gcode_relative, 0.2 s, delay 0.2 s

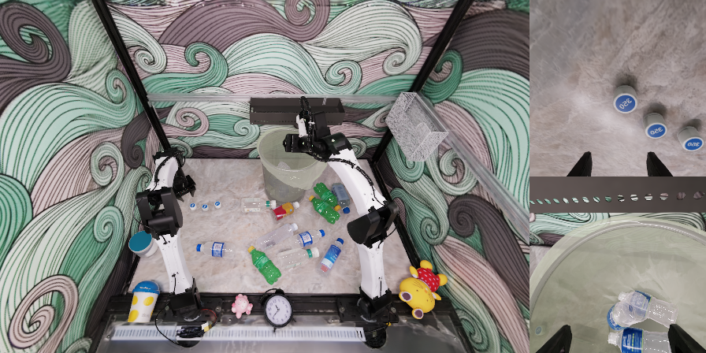R 524 -58 323, 72 35 -60, 25 -94 -24, 75. L 418 402 98, -1 -1 -100, 64 -77 0, 43. Camera -129 54 890, 65 0 -76, 0 -100 0

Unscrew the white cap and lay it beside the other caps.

M2
